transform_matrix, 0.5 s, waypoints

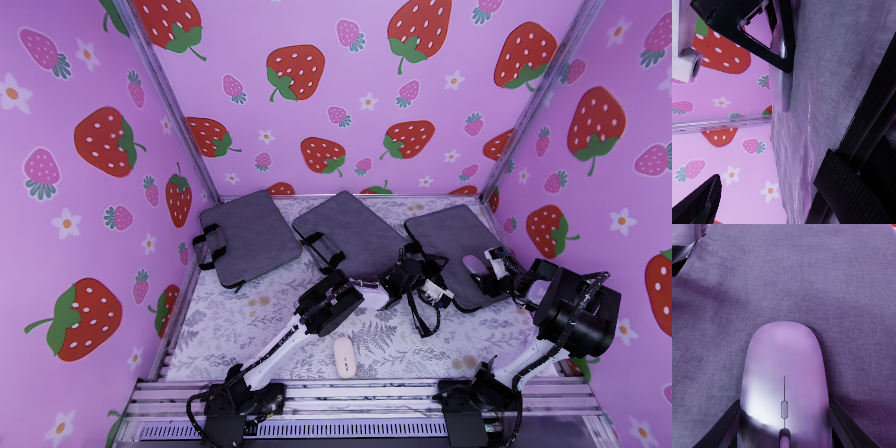R 346 -420 46, 74 31 -60, 39 -92 0, 58. L 355 -274 64, 46 -86 -22, -11 19 -98, 92. Camera -123 63 879, 64 0 -77, -1 -100 -1
right matrix: 0.556 0.387 0.736 0.346 0.234 -0.922 0.308 -0.420 0.798 0.001 -0.603 0.046; gripper: 0.058
left matrix: -0.879 -0.111 0.463 0.355 -0.476 0.191 -0.858 -0.274 0.007 -0.975 -0.221 0.064; gripper: 0.092

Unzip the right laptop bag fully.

right matrix: 0.599 0.378 0.706 0.340 0.239 -0.926 0.293 -0.421 0.765 -0.007 -0.645 0.034; gripper: 0.051
left matrix: -0.846 -0.123 0.518 0.383 -0.533 0.183 -0.826 -0.263 0.007 -0.975 -0.220 0.064; gripper: 0.094
